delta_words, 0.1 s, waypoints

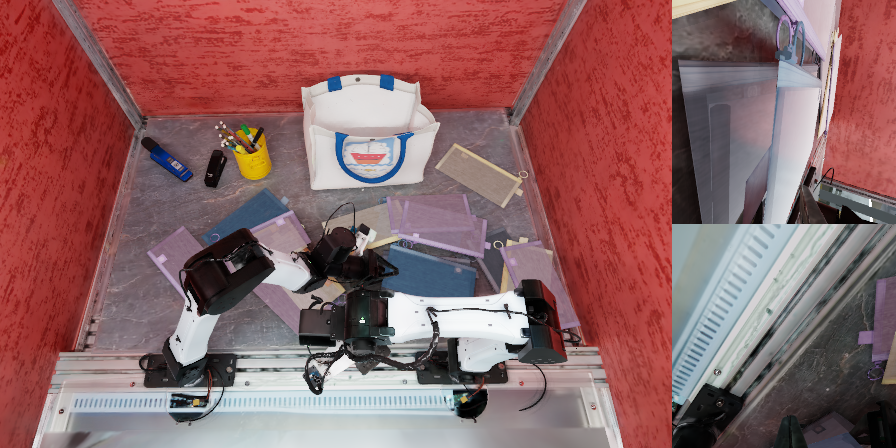R 36 834 158, 0 100 1, -61 -1 80, 0. L 126 944 361, 91 42 3, 42 -91 1, 22. Camera 982, -1 88 47, 100 1 0

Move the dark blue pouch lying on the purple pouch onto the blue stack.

R right 0 tipaway 0 L left 1 up 1 tipaway 0 open 1
